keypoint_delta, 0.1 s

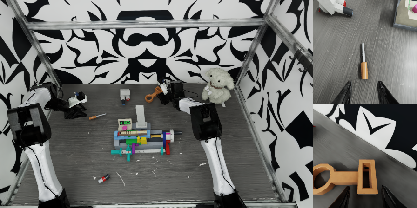R 31 834 778, -48 52 71, 79 -10 61, 49. L -387 788 601, 65 73 22, 30 2 -95, 37. Camera 861, 0 77 64, 100 0 0

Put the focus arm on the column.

R500500500504500503497501497 L490522503509492496506493505
